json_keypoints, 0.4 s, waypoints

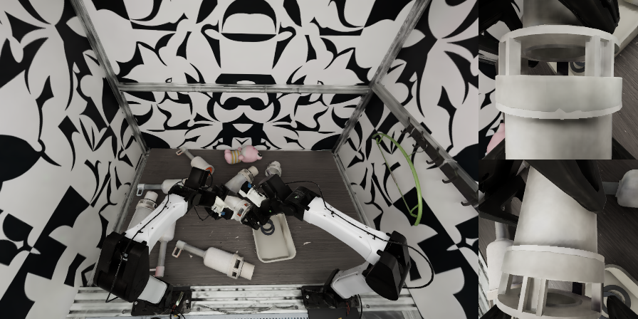R 248 -13 189, 19 54 -82, 78 -59 -20, 80. L 298 59 175, 12 -79 -60, -63 41 -66, 72. Camera -91 66 900, 65 -5 -76, -3 -100 4
{"right": {"points": [225.8, -77.9, 287.9, 209.3, 15.7, 199.4, 287.4, -42.6, 179.1]}, "left": {"points": [283.7, 153.6, 247.1, 268.5, 77.7, 144.5, 326.6, 40.0, 205.1]}}

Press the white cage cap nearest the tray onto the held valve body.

{"right": {"points": [206.4, -109.9, 303.4, 186.9, -19.8, 211.7, 264.0, -80.4, 190.6]}, "left": {"points": [302.6, 183.6, 246.2, 293.2, 103.6, 149.1, 344.9, 74.6, 198.8]}}
